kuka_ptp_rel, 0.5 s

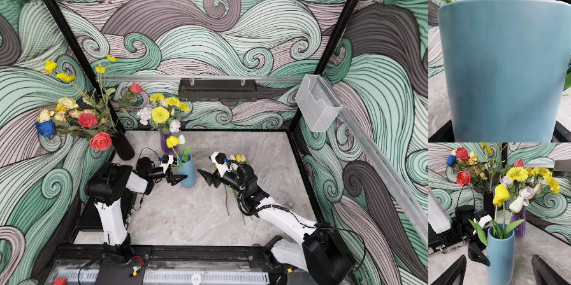R joints 36 69 35 32 -20 0, 285 -26 273, 56 82 -3, 83 -57 0, 71. L joints -9 116 40 73 68 2, 357 88 127, 22 -98 -2, -98 -22 2, 86. Camera -128 -65 886, 66 1 -75, 1 -100 0

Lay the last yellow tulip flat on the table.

R: PTP_REL {A1 3.17, A2 15.33, A3 27.75, A4 -19.12, A5 2.37, A6 -0.12}
R: GRIP(54.9)
L: GRIP(70.1)
